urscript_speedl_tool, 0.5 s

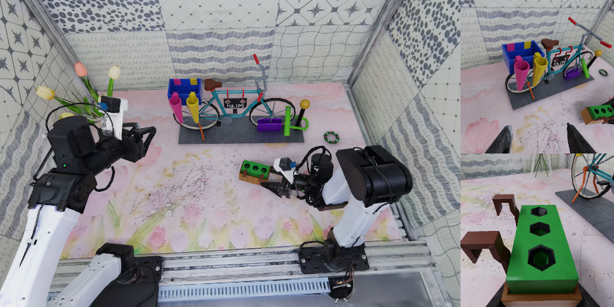R 115 798 385, -92 26 29, 31 1 95, 50. L -225 538 394, 43 39 81, 90 -16 -40, 49. Camera 858, -1 86 51, 100 1 0

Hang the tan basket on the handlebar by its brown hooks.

speedl(in_tool([0.127, 0.084, -0.051, -0.65, -0.03, 0.11]), a=5) # right
rq_move(233) # right
speedl(in_tool([0.000, 0.000, 0.000, 0.00, 0.00, 0.00]), a=5) # left
rq_move(110) # left
